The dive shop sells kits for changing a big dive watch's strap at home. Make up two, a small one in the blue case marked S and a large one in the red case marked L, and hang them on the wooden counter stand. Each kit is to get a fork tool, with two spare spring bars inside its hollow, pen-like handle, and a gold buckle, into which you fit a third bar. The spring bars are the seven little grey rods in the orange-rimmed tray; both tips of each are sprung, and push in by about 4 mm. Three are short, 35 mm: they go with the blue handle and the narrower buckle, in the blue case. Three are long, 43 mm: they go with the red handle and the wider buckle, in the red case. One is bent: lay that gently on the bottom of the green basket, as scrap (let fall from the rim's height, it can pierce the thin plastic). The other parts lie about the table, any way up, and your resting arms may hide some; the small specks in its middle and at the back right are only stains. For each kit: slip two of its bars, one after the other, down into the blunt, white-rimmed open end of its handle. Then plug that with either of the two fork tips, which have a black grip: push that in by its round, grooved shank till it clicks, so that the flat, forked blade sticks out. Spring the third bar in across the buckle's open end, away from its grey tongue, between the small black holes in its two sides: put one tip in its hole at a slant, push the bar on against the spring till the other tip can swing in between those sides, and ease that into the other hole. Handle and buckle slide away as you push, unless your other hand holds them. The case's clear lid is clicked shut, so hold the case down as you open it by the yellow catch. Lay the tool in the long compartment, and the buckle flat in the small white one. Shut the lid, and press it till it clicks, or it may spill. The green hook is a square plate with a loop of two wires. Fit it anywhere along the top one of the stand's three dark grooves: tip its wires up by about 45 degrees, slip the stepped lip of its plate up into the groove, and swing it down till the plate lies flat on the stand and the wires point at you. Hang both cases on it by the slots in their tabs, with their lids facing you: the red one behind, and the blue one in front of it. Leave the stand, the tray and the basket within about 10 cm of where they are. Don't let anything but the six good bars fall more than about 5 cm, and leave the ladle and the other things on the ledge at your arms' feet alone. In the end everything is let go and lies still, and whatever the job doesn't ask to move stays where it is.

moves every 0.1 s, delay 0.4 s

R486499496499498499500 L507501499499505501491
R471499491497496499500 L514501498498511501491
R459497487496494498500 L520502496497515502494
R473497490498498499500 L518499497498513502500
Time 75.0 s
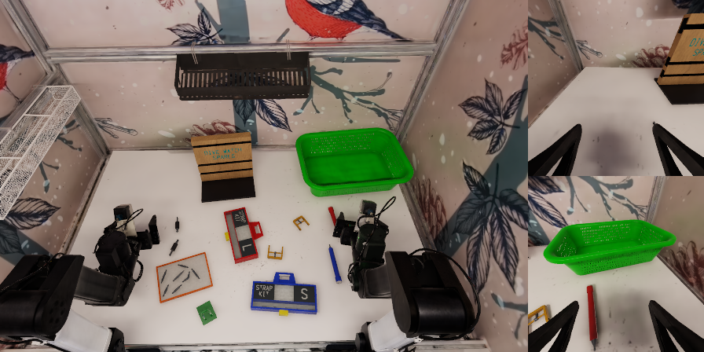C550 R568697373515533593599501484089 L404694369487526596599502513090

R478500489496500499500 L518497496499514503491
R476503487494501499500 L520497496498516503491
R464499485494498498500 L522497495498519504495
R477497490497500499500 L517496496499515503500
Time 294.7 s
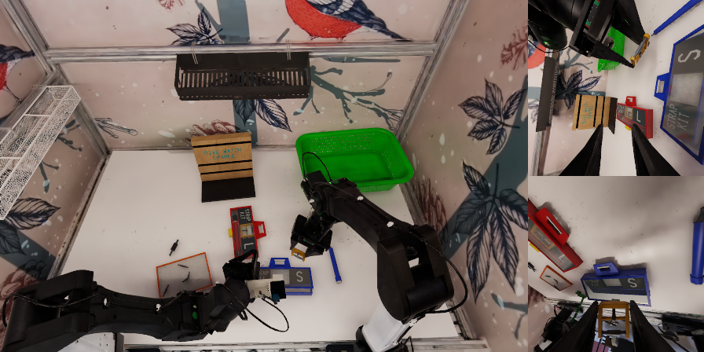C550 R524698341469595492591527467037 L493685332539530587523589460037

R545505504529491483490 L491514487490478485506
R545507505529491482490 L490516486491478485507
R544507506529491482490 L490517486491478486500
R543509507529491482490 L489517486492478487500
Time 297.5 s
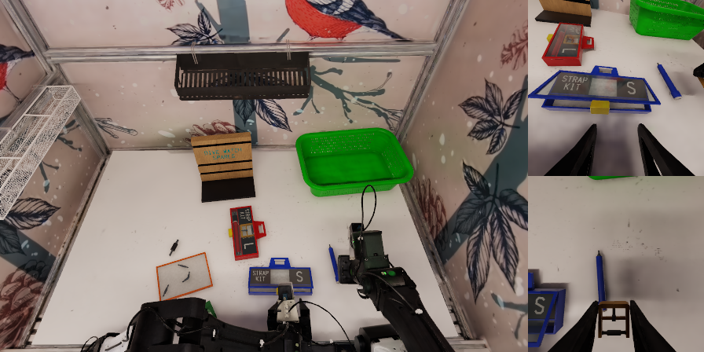C550 R557705337500586551600501499038 L515708313506555583599486502052

L476507505502500515500
L476507505502500515500
L477507505502500514500
L481505505501500512500
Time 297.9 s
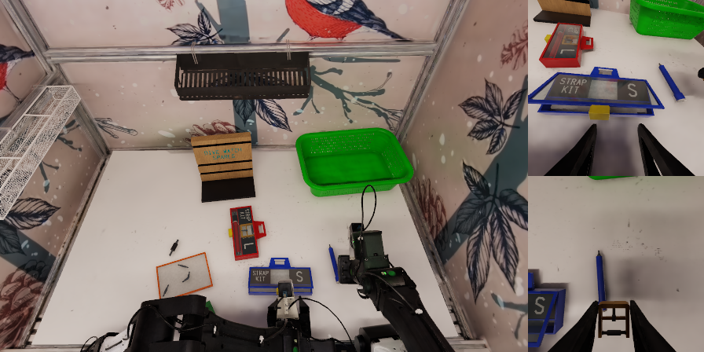C550 R557705337500586551600501499038 L515709314506555583599486502052

L487502503501500508500
L493500502501500505500
L496500500
hold
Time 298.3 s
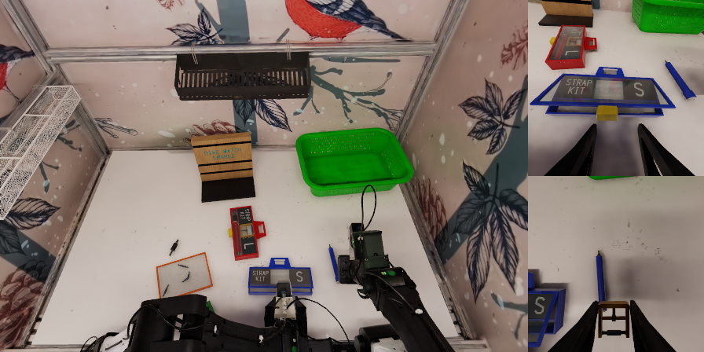C550 R557705337500586551600501499038 L511711315502555583600495501052

hold
hold
hold
L501500506
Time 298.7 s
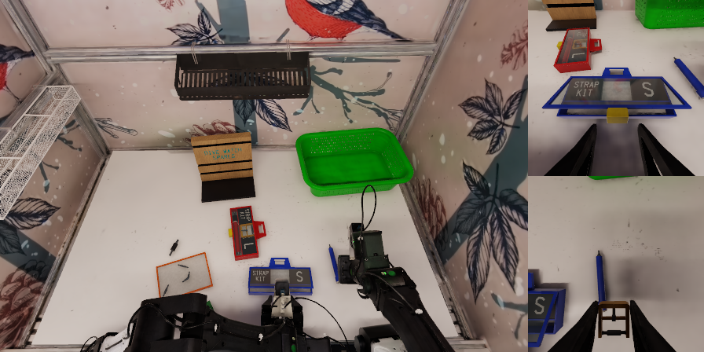C550 R557705337500586551600501499038 L509711316499555583600499501052

L501501511
L502501516
L503499519499500498500
L506489516495500498500
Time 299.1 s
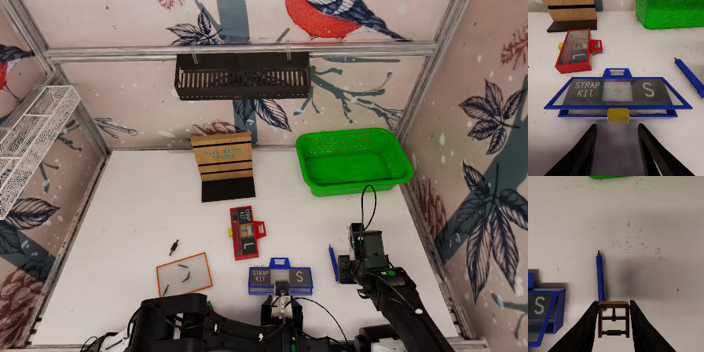C550 R557705337500586551600501499038 L509711316499555584600500501052

L508480513491501498500
L507476512487501497500
L507473512484501496500
L509470511483501494500
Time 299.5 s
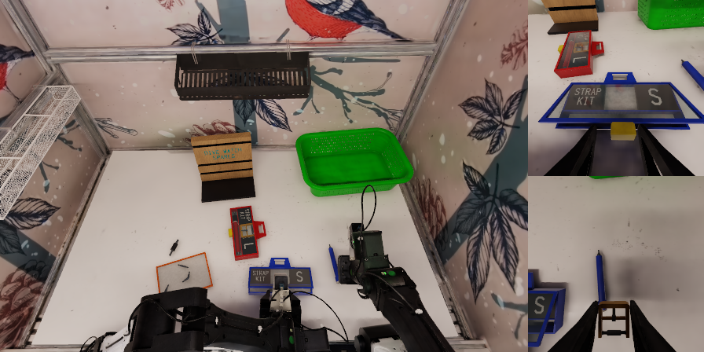C550 R557705337500586551600501499038 L508712321497554584600502502052

L512469510483501493500
L512471510483501493500
L511473511483502493500
L508483511481502496500
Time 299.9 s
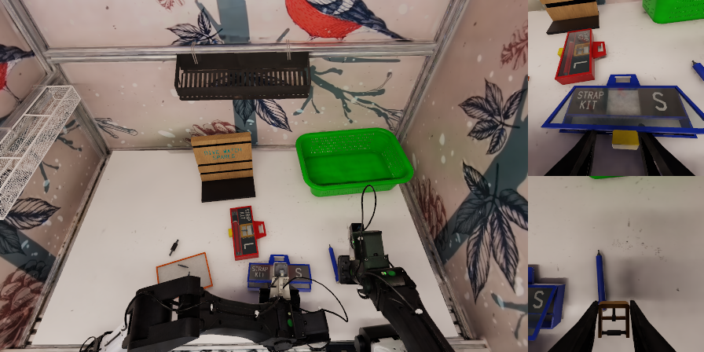C550 R557705337500586551600501499038 L506709325494563578600506503052

L507491511479501497500
L509490511478501497500
L509490511477501496500
L509494510476502497500
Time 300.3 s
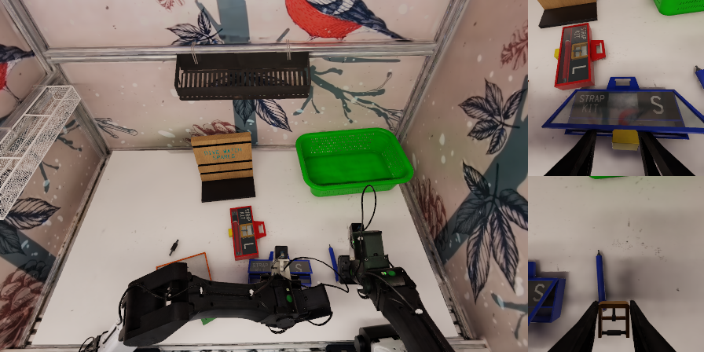C550 R557705337500586551600501499038 L506706330493574567600507503052

L507498509475502497500
L507501508476502497500
L506501507476502497500
L507501505478502496500
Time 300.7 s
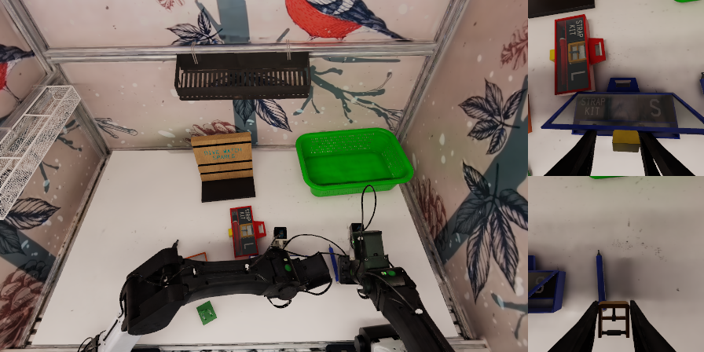C550 R557705337500586551600501499038 L507703336492585553600507504052

L508501504480502496500
L507500498485502496500
L508499495490502496500
L510481485494502493500
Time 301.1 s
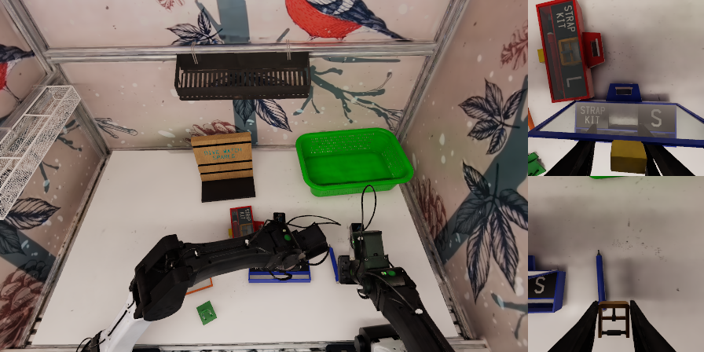C550 R557705337500586551600501499038 L507703342491593535600508504052

L514464480497500490500
L514458478499500489500
L515452477499500489500
L515458483500500488500
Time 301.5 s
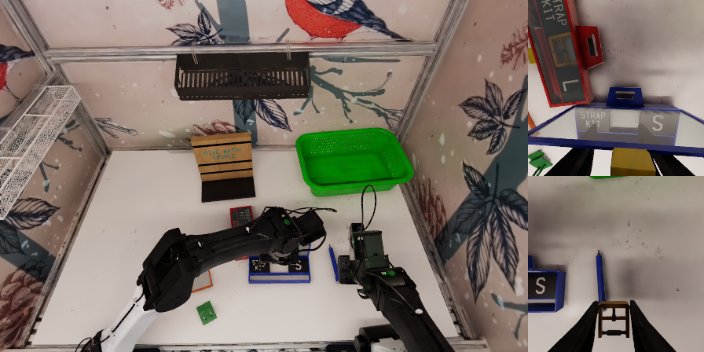C550 R557705337500586551600501499038 L506704343491596526600509503052

L513469490499500490500
L510480496499499491500
L510484497498499492500
L510484497499499491500
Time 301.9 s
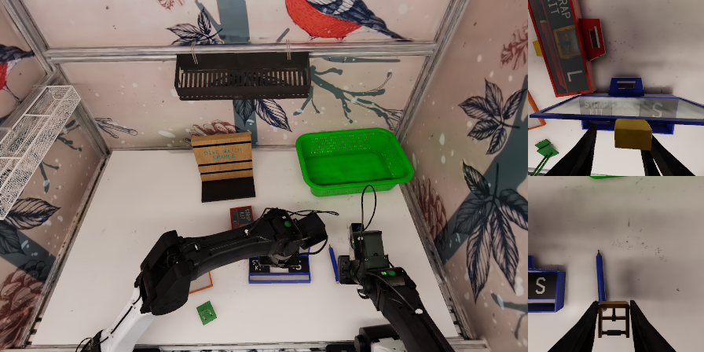C550 R557705337500586551600501499038 L506699339491596526600509501052

L511484496499499491500
L511484496499499491500
L510484496498499492500
L509484496498499492500
L509484497499499492500
L508484498500500493500
L507488499500500495500
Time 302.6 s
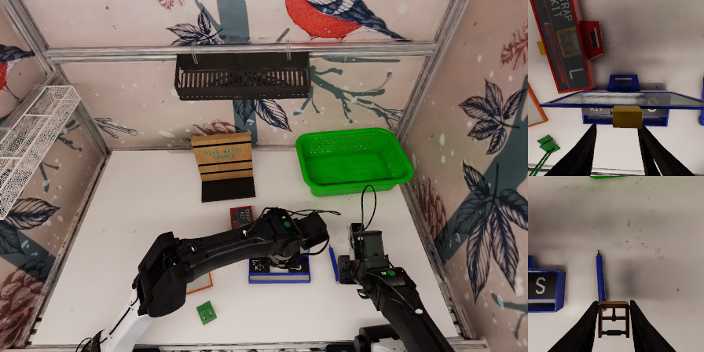C550 R557705337500586551600501499038 L506699338492596526600508501052

L504495500
L503500501
L501502501
L501502501
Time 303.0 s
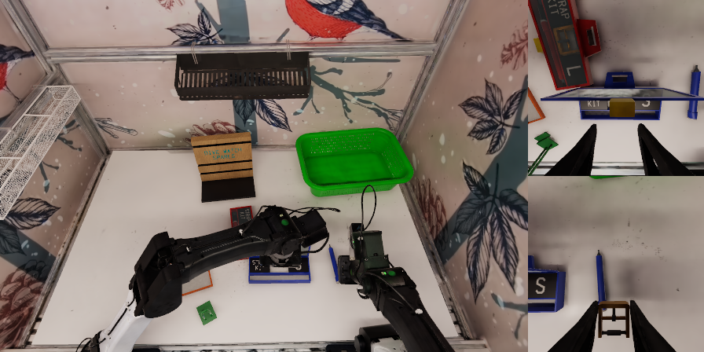C550 R557705337500586551600501499038 L508694337498597525600502502052

L500503501
L500504500
L499504500
L498506500
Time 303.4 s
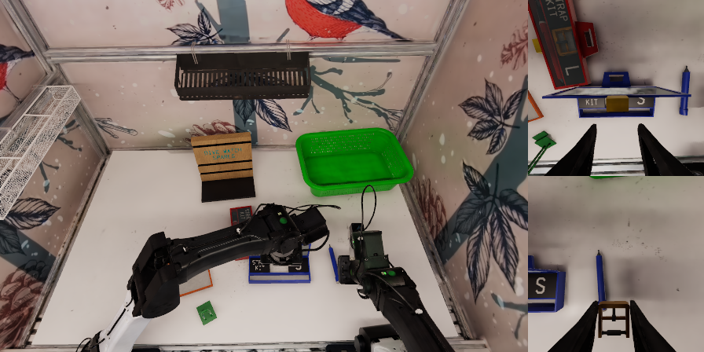C550 R557705337500586551600501499038 L509693337499597524600500502052

L498506500
L498506500
L498505499
L498505500
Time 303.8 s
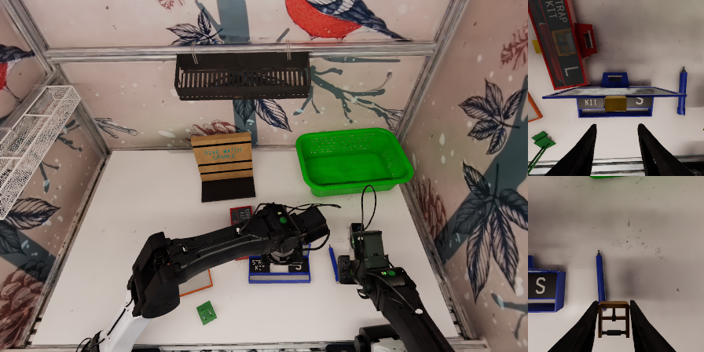C550 R557705337500586551600501499038 L509693337500597525600500502052

L498505500
L499505500
L499503500
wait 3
R499498500 L499514505501500501500
R498496500500500502490 L498528509501500503500
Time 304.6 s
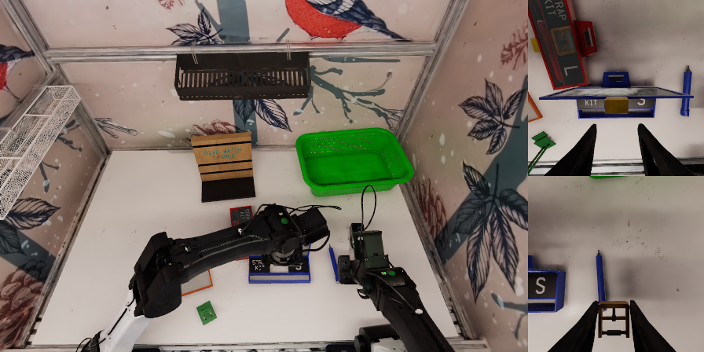C550 R557705337500586551600501499038 L509694337498597524600501502052

R498496500 L499532510501500503500
R496494501500500503490 L499531513503500503500
R495491502501499503490 L499524517504500501500
R495489503501499504490 L499510520504500500500
R494486504502499504490 L499500521503500500500
R493484506502499504490 L499498522
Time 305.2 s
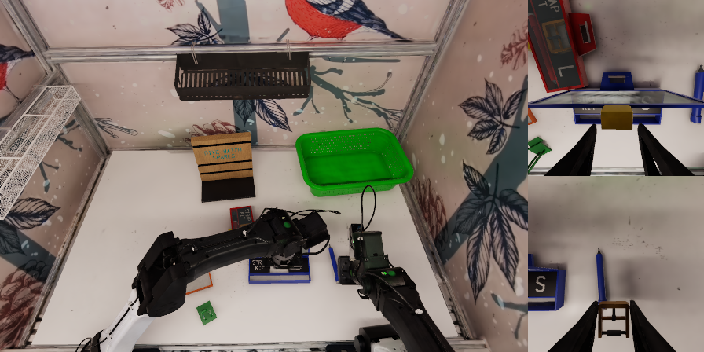C550 R557705336499587550600501499038 L509702338495597524600505502052

R494483507503500504490 L501495522
R493483507503500505490 L500495520
R493484506502500505490 L499497519
R492484505502500505490 L499498515
